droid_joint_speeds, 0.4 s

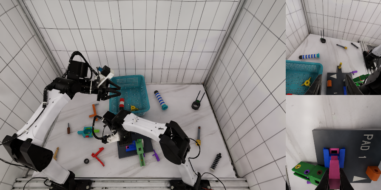R joints 59 117 99 -71 0 -43, 205 32 99, 1 1 -100, 98 21 1, 15. L joints -18 93 102 -51 57 31, 332 54 377, 12 -93 -36, -98 -17 10, 37. Camera -123 -60 886, 65 0 -76, 0 -100 0

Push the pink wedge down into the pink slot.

[-0.01, 0.03, -0.03, 0.04, -0.01, -0.01, 1.00, 0.00, 0.00, 0.00, 0.00, 0.00, 0.00, 0.60]
